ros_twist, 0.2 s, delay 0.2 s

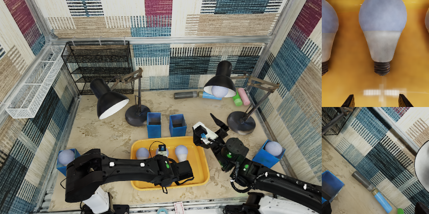R 277 -102 275, 94 34 -1, 26 -71 65, 89. L 158 66 74, 49 5 -87, 7 -100 -2, 46. Camera -163 71 886, 65 0 -76, 1 -100 0

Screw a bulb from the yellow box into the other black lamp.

right_twist: {linear: {x: 0.000, y: 0.000, z: 0.000}, angular: {x: 0.00, y: 0.00, z: 0.00}}
right_gripper: {position: 0.090}
left_twist: {linear: {x: 0.024, y: -0.002, z: -0.041}, angular: {x: 0.00, y: 0.00, z: 0.00}}
left_gripper: {position: 0.045}
